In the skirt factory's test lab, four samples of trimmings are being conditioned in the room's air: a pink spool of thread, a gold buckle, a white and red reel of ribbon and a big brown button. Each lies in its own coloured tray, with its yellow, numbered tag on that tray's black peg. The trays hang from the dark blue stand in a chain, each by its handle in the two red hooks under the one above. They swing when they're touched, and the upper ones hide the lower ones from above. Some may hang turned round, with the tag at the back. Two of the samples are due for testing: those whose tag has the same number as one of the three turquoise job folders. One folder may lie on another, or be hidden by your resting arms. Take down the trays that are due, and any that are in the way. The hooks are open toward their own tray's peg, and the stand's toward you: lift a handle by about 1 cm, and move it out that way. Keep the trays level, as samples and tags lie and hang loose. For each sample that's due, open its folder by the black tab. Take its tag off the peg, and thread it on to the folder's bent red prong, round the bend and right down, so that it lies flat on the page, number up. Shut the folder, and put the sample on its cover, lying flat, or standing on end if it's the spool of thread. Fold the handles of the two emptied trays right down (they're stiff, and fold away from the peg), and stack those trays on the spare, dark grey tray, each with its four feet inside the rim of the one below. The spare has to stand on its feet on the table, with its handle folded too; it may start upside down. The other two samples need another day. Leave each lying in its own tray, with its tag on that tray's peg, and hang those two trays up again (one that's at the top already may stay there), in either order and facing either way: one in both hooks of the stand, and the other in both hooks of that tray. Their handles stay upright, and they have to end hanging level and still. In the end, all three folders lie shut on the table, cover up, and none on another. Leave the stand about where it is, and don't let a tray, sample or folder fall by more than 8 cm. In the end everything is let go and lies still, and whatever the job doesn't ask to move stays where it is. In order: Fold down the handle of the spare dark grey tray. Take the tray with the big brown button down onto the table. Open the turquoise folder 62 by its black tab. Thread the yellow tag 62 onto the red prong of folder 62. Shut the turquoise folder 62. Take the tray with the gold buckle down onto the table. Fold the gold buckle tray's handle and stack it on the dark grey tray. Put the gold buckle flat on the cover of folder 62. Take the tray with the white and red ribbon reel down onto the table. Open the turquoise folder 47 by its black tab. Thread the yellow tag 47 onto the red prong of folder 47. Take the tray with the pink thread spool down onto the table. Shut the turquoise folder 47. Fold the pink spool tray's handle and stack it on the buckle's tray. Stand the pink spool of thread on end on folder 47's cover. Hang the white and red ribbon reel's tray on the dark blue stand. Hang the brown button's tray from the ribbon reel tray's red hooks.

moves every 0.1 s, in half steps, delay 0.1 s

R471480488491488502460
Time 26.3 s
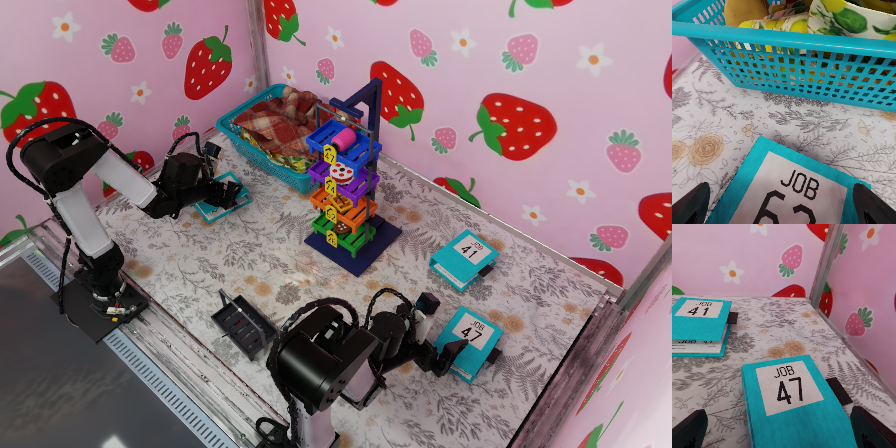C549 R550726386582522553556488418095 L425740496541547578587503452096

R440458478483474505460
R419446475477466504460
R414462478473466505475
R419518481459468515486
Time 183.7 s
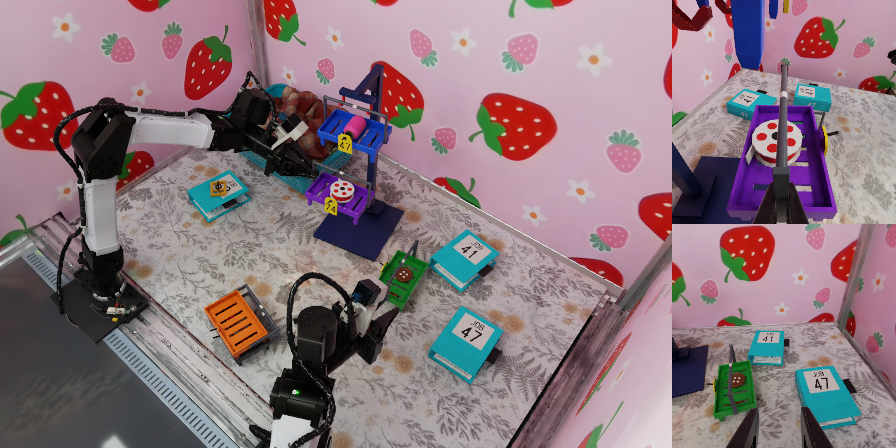C549 R519693377570516569570502429029 L482699456584523450451493413008

L457468455508494491494
L447494461506490495494
L454508469501488499494
L453512486503486497494
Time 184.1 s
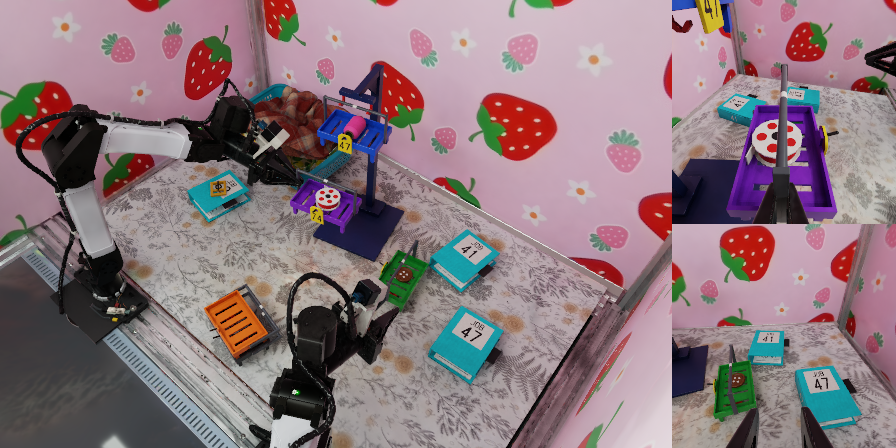C549 R519693377570516569570502429029 L473698449585522453453495412008

L450514504505482493494
L441526512506480495494
L436530522506478495494
L440526532507478493494
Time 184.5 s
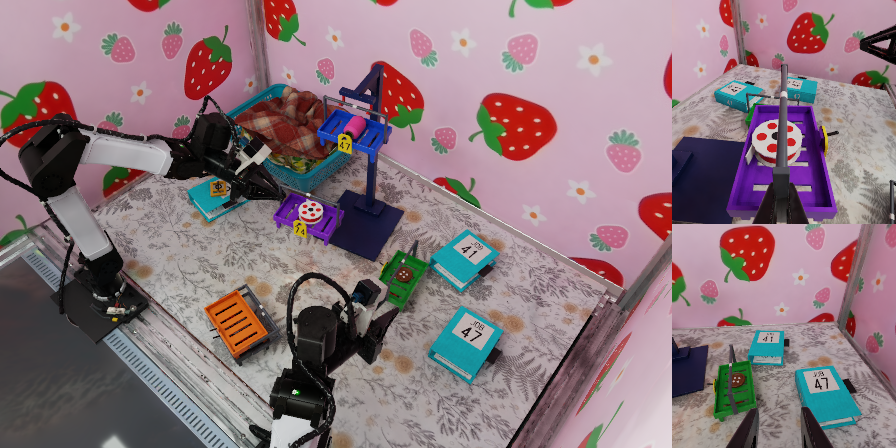C549 R519693377570516569570502429029 L465704447588523458458494410008

L437530532507478493494
L457516524506484495494
L458518522506486495494
L453522523507486493494
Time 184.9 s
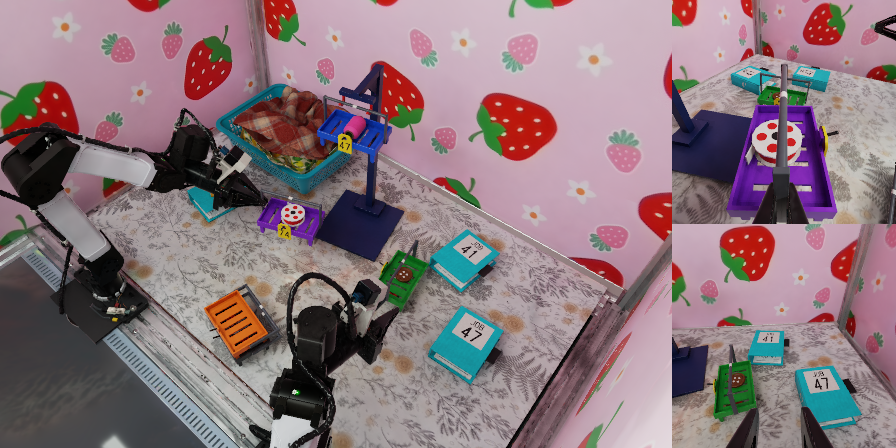C549 R519693377570516569570502429029 L455711450592523467468494406008

L443530523506484495494
L439534522506486495494
L439532519509488492494
L454520511509494492494
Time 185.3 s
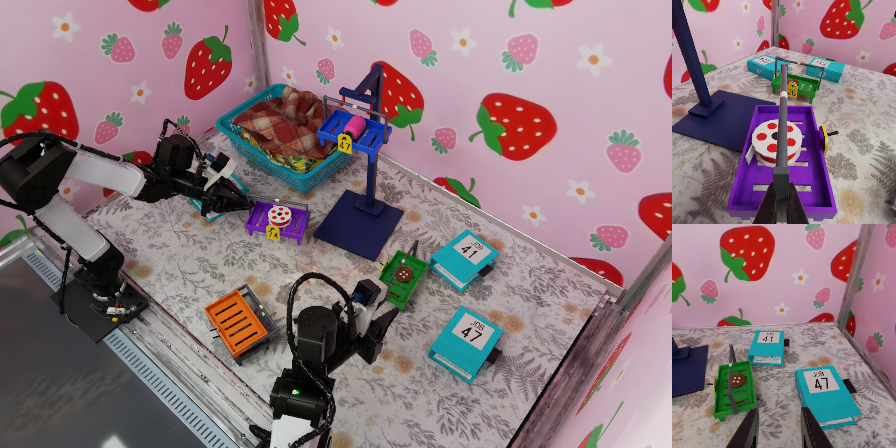C549 R519693377570516569570502429029 L444719454595524478479493402008

L454520509509494492494
L453518510509496492494
L447524512510494494494
L448526508509494495494
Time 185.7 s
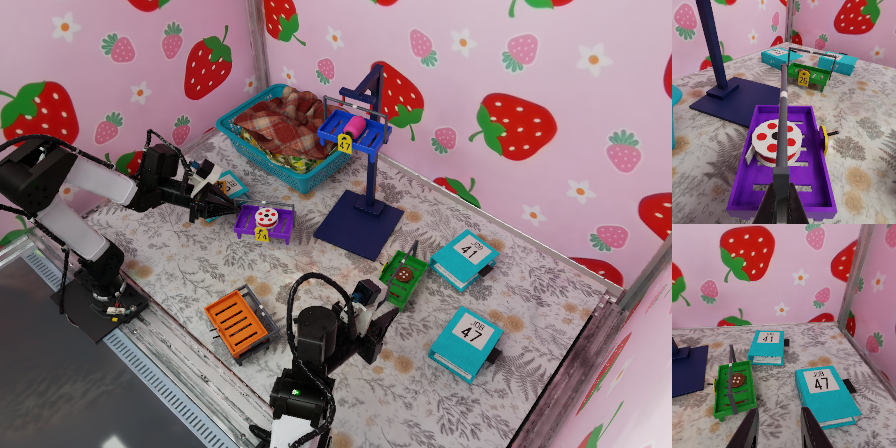C549 R519693377570516569570502429029 L437724456596523484485494401008

L454524503509496495494
L459524502506496495494
L462522502506496495494
L464524502506496495494
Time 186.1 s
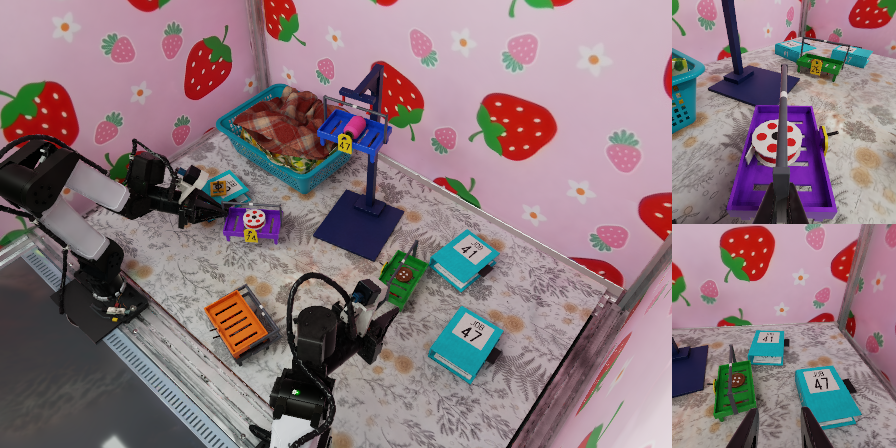C549 R519693377570516569570502429029 L430729458597523492493495400008

L470524500
L476522497503500497494
L482516495
L483518493503502497494
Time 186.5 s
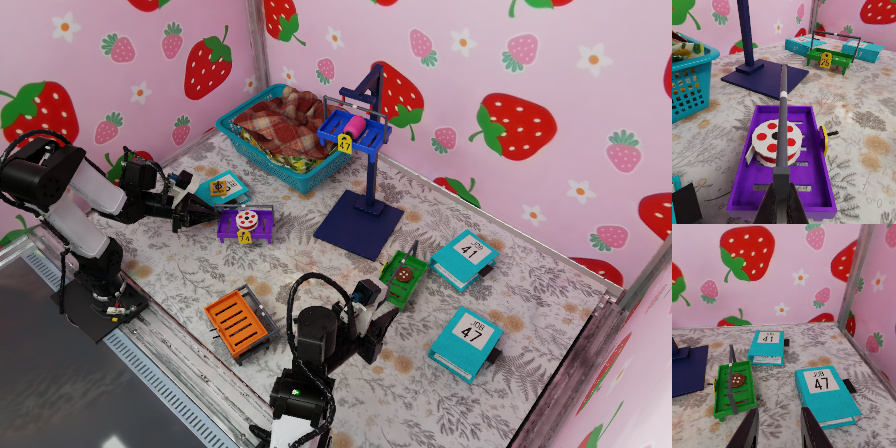C549 R519693377570516569570502429029 L425733460597523497498497400008

L486518493
L489520491500502497494
L494512490
L496510490500504497494
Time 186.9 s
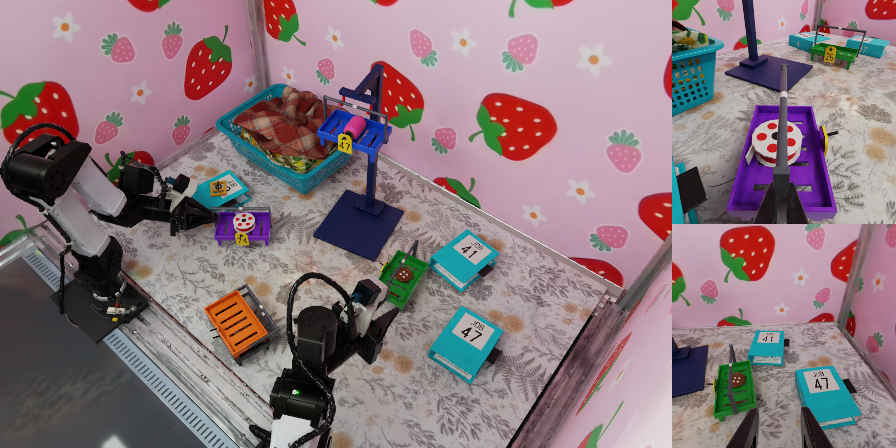C549 R519693377570516569570502429029 L423736460597523499499497400008

L498510494502504496494
L498514494499504496494
L498518491497506497494
L498510491499506496494
